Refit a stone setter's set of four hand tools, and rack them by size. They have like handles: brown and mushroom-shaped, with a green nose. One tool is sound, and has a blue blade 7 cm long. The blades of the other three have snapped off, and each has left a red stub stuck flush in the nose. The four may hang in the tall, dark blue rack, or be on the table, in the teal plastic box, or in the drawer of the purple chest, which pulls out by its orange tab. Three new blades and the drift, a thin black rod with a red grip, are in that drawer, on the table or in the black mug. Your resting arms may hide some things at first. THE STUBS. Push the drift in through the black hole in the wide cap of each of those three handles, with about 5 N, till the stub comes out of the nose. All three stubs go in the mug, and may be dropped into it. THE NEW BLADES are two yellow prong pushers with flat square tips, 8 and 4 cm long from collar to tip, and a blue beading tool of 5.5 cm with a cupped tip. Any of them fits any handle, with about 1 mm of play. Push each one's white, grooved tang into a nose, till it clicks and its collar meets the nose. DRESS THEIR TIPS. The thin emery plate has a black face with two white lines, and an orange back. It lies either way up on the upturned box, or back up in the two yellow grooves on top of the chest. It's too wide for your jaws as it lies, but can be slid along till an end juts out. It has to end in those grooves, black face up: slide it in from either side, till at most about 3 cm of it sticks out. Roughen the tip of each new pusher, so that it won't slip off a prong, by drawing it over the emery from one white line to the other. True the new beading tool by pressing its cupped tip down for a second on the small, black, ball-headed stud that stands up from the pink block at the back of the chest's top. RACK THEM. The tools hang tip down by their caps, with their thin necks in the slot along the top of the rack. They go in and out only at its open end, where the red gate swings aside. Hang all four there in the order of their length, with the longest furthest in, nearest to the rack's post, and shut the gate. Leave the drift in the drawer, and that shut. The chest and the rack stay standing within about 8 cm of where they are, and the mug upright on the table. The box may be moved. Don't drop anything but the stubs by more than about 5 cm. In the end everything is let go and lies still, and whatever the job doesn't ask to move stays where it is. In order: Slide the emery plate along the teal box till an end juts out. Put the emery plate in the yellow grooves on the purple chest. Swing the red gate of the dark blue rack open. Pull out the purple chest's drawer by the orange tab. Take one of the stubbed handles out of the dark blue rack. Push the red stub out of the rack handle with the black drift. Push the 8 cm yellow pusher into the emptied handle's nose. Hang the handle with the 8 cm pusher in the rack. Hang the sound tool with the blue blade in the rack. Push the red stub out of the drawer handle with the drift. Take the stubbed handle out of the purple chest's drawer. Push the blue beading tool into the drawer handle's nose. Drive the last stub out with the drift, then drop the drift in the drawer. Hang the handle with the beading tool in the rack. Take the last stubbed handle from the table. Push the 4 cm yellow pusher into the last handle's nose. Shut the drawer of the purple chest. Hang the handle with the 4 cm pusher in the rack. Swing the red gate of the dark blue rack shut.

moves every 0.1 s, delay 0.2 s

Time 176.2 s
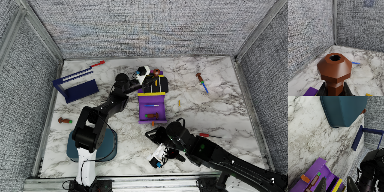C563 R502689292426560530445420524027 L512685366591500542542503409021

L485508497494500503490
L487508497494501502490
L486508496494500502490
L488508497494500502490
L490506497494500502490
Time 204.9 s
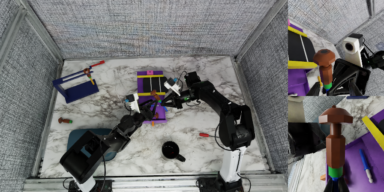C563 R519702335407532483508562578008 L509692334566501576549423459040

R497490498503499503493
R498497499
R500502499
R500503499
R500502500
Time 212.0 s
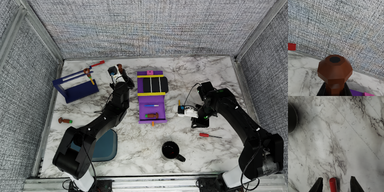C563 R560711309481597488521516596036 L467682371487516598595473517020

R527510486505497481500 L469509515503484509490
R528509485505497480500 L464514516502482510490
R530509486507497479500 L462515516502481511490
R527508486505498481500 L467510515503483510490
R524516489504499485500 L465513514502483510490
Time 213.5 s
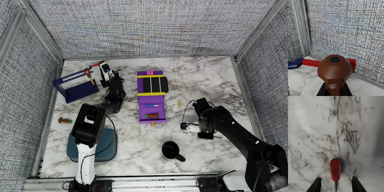C563 R573721302515599499515499599041 L440695385445500583583500555020

R503501497 L486509492
R502500498 L486507492
L487505493
L491503495
L494500496
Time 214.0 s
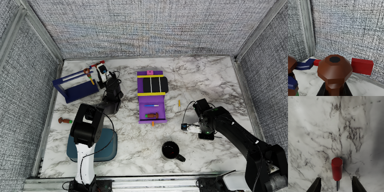C563 R574722301517599498515499599041 L436697383443500582582500557020

L496499496
L496499496
L496500496
L496500496
L496498497
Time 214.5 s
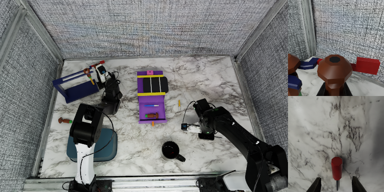C563 R574722301517599498516499599041 L435697383443500582582501557020

L497495498
L499494499
L500496499
hold
L500502500
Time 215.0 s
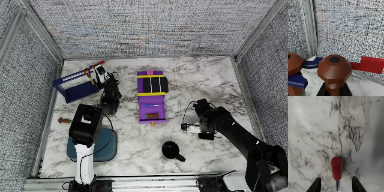C563 R574722301517599498516499599041 L434696382442500582582500558020

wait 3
R502507500 L497499498
R503513500 L495498497500499499490
R503514500 L494497497
R501514503501498500500 L492497497
R500513505 L492499496
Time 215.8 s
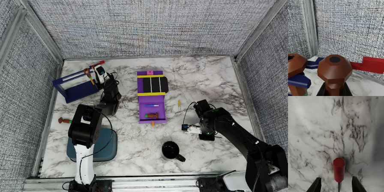C563 R576724300517599497516500599041 L433696381442500581581501558020

R501514505 L492501496
R501514504 L493501497
R501513503 L494499498
R500510503 L496500499
R500508503 L497502499
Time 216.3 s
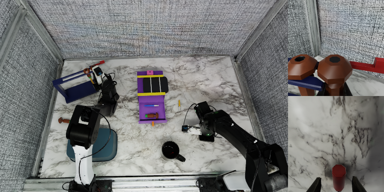C563 R576727300516599499515498599041 L430697380441501581581502559020

R500506502
R500506501
R500506500
R500506500
R500505500
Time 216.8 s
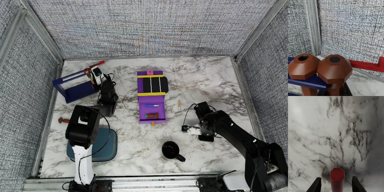C563 R576728301516599500515498599041 L430697380442501581581501558020

R500503501 L499502500
L499503500
L499504500
L499504500
L500504500
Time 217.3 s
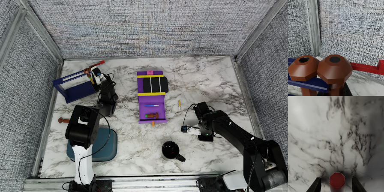C563 R576729301517599499515499599041 L430696380442500581581499558020

L500504500
L500504500
L500504500
R500499500500500500460 L500504500
R500499500500500500460 L500504500
R500499500501500501482 L500504500
R500499500501500501486 L500504500
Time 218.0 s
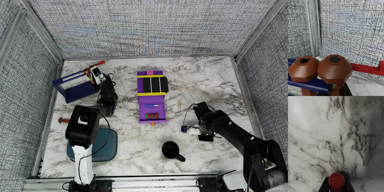C563 R576729301517599498514499599015 L429696380442499581581499558020

R500499500500500500486 L500504500
R500499500500500500486 L500504500
L501507500
L501511500
L501509500
L501505500
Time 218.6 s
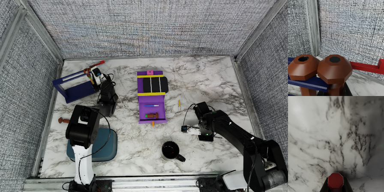C563 R576729301517599499514499599015 L430698380442500582582499558020

L496505498
L490504495
L486504493
L483505492497499501490
L482505492496498501490
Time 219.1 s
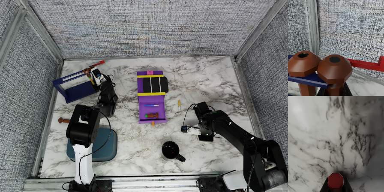C563 R576729301517599499514499599015 L429698380444498583583497556020

L481504492495497501490
L481503492495497501490
L481502492495496500490
L482501493495496500490
L484500493495497500490
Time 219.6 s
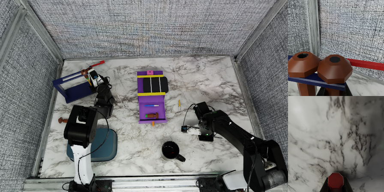C563 R576729301517599498514499599015 L426698378445497583583498555020

L487500494495497500490
L490500495496497500490
L492500496496497500490
L493500496496497500490
L493500496496497500490
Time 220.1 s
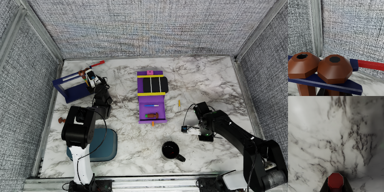C563 R576729301517599498514499599015 L423698377444498583583498556020

L493500496496497500490
L493500497497498500490
L494500497
L496499498
L497499499
hold
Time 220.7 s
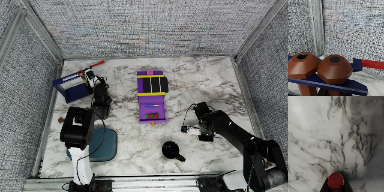C563 R576729301517599498514499599015 L422698376443501582582500557020

hold
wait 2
L499499500501499500514
L499499500501499500512
L499499500501499500510
L505497502
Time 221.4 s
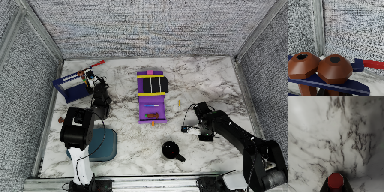C563 R576729301517599498514499599015 L420698376441502581581501559031

L509497503502503500500
L509497503502503500500
R499490500 L518497491502503500500
R498479500 L525498479502503500500
R498476500 L526497475501503500500
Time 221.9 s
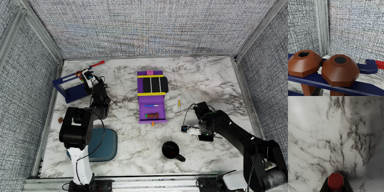C563 R576729301517599498514499599015 L419699375440502580580501560031

R498472498 L529489476499507502500
R499470494498500499490 L528482478497510504500
R500479492 L529484481493514506500
R500489492 L531490485489518508500
R501499491496500499490 L534498489485521510500
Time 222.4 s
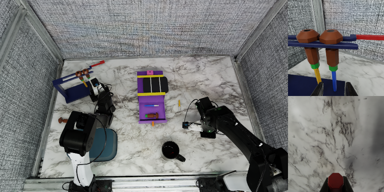C563 R575717303516599502515495599015 L430700364446506584584507553031

R500503493497500499490 L535503489483522511500
R499503496 L536505489482523512500
R499503497 L537506488481523512500
R499503497 L537507487481524512500
R499503498 L537509486480524512500
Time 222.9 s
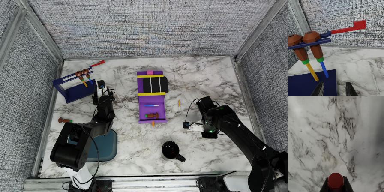C563 R575716302516599500514497599015 L440698359466518592593522530031

R500503498 L536511485480524512500
R500503498 L536512484480524512500
R501503498 L536512482480524512500
R501503498 L536511482480524512500
R501502498 L536508483480524512505
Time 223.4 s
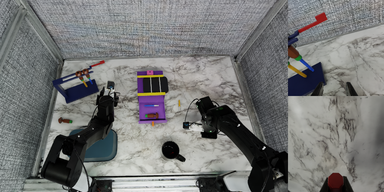C563 R575716302516599500515497599015 L451700354487536593593536499031

R501502498 L537504485481524511505
R501502499 L537501484482524510500
L536501482483524510500
L535503480482523510500
L534503480482523510500
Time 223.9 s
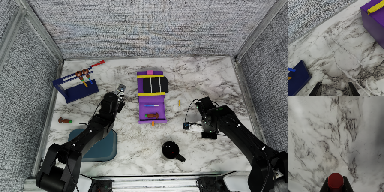C563 R575716301516599499515498599015 L462703348505556583584543466035

L534501480482524510500
L533502479482524510500
L533506478481524510500
L533511476480524511500
L532514475479524511500
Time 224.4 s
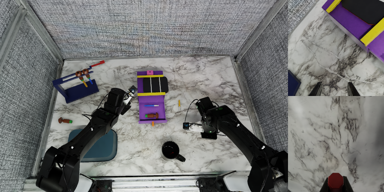C563 R575716301517599499515498599015 L474701344516572568568542439035

L531513474479524511500
L530511473479523510500
L529510473479523510500
L529510471478523510500
L528510470478524510500
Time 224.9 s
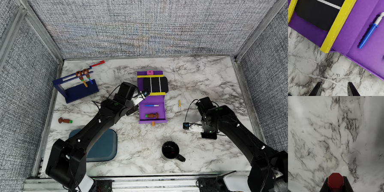C563 R575716301517599499515498599015 L486703338521587545545533417035

L527510469478524510505
L526510468478524510505
L524509468478523510500
L522509468479521510500
L515508470482517508500
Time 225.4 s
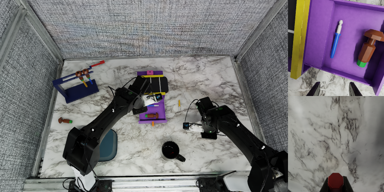C563 R575716301517599499515498599015 L497705334519596521518518403040

L508511474485512506500
L503514479488508504500
L503514484491506502500
L505513488493505501500
L507512489494505500500
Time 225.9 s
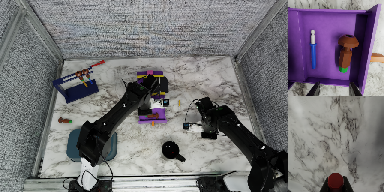C563 R575716301517599499515498599015 L501708329513599507506506400040

L507514489494505500500
L507515490494505500500
L506515490494505500500
L506513490494504500500
L505510490495504500500
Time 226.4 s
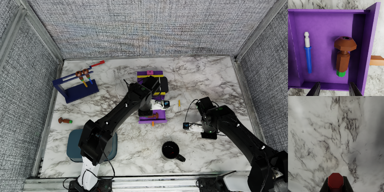C563 R575716301517599499515498599016 L502710328512599505504505400040

L505509490495504500500
L504508491495503500500
L504508491495503500500
L503507492496503500500
L501504493497502500500
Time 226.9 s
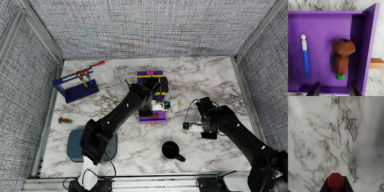C563 R575716301517599500515498599016 L503712327512599503502503400040

L500501496
L499501497
hold
hold
hold
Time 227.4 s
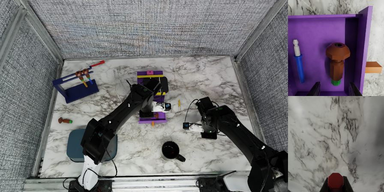C563 R575716301517599500515498599016 L504713326513599501500501400040

L500506500500501500500
L502511500
L503514500500502500500
L505510502
L506508504502502499500
L506507504502502498500
L505509504502502498500
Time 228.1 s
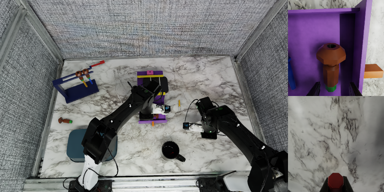C563 R575716301517599500515498599016 L504717325511599498499498400040

L505510504
L505510504
L505508504
L505505504
L504503503
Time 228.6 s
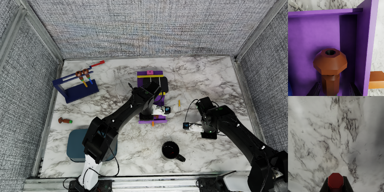C563 R575716301517599500515498599016 L504720325512599499497499400040

L504502503
L503501503
L503501502
L503501502
L502500502
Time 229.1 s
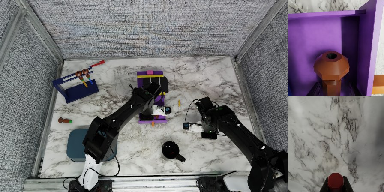C563 R575716301517599500515498599016 L505721325513599499497499400040

hold
hold
hold
hold
L500500500501500500460
L500500501501500500460
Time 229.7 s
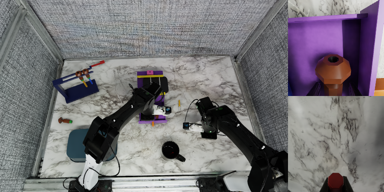C563 R575716301517599500515498599016 L505721325513599500497500400040

L499500500500500500481
L499499500500500500481
L499499500500500500481
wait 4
L498484500
L498469501
L498459502
L504451496504495494490
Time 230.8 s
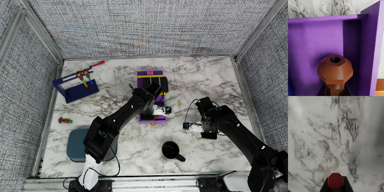C563 R575716301517599500515498599016 L505720325512599499496499400019

L506451487506490491490
L504460485504490492490
L509460485507487488490
L514463485508484484490
L515464481509481482490
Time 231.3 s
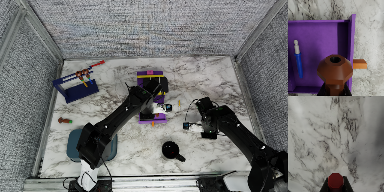C563 R575716301517599500515498599016 L506706322519598505503505400019

L520457485512479479490
L523454489514478477490
L522454491514477477490
L520457492514476478490
L519459493514475478490
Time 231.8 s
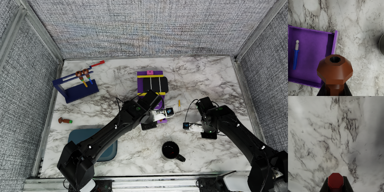C563 R575716301517599500515498599016 L509697311533592519524511403019

L519462494514475477490
L518464495514474476490
R490488498500501509490 L517467496515473476490
R480476497499502517490 L517469496515473475490
R471465496500502524490 L516471497515473474490
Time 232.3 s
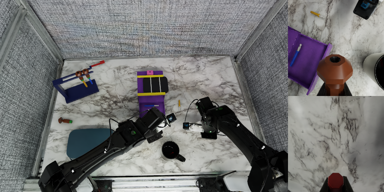C563 R575716301516599499514498599016 L515691301544582538547515413019

R465456497501503528490 L515473498515472473490
R472466495500502522490 L511473506513477478490
R471467492499501523490 L511475505513477477490
R469466490498501524490 L511477503514476475490
R475470493499501520490 L508480503512480479490
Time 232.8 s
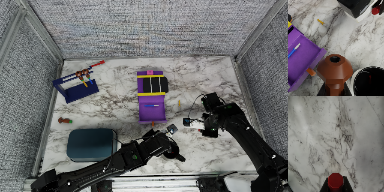C563 R567706301492600499517502599015 L519691294547569556566516426019

R471464494500502523490 L509481499512480478490
R469462493500503525490 L511481500513477475490
R474467494500502521490 L507484502511480479490
R471462495501503524490 L508490497510479479490
R468459494500503526490 L507489497511477476490
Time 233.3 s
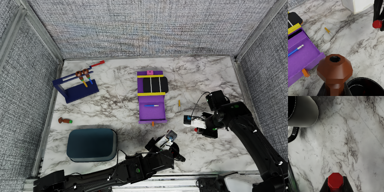C563 R558697299469595498517508598015 L523694288545554571579513440019

R473465496500503522490 L505487500510480479490
R471461496500503524490 L505491496510480478490
R469457495500504526490 L505490495511477476490
R474463496500504522490 L503489498509480479490
R471458495501503524490 L501497497509482481490
